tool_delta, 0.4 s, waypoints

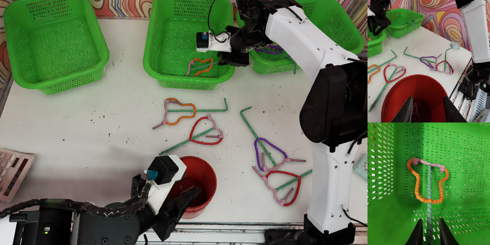R 130 592 514, -34 91 25, 0 -27 96, 22. L 21 486 115, 77 35 54, 62 -18 -76, 38. Camera 690, 3 89 45, 100 -3 0

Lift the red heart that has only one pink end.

R509507466500500500501 L500500500500500500501
